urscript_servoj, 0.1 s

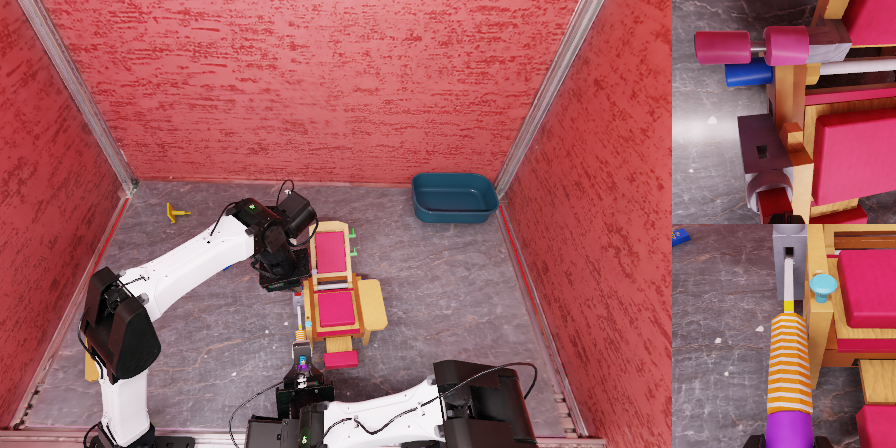R joints 91 95 52 -34 58 76, 142 -6 97, 86 13 -50, 14 -99 -2, 20. L joints -40 112 104 -71 10 -49, 296 14 147, 3 -25 -97, 12 -96 25, 0. Camera -117 -55 872, 63 -1 -78, 1 -100 2
servoj([1.5887, 1.6518, 0.9015, -0.5887, 1.0205, 1.3297]) # right
rq_move(199) # right
servoj([-0.6991, 1.9573, 1.8121, -1.2347, 0.1706, -0.8516]) # left
rq_move(255) # left

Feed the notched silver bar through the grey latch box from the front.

servoj([1.5961, 1.6677, 0.9122, -0.6047, 1.0320, 1.3422]) # right
rq_move(232) # right
